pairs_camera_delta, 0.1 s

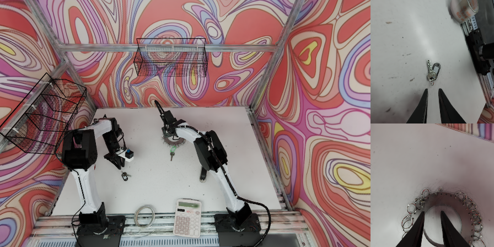R -99 48 1038, -23 11 97, 92 -31 25, 28. L -344 227 880, 22 94 28, -43 35 -83, 19. Camera 873, 0 -63 -77

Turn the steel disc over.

R: position x=-4 y=-18 z=+17 rotation rx=+3.1 ry=+7.4 rz=+10.9 grip=-1 | L: position x=+3 y=+16 z=+6 rotation rx=-1.6 ry=+0.3 rz=-0.4 grip=-5
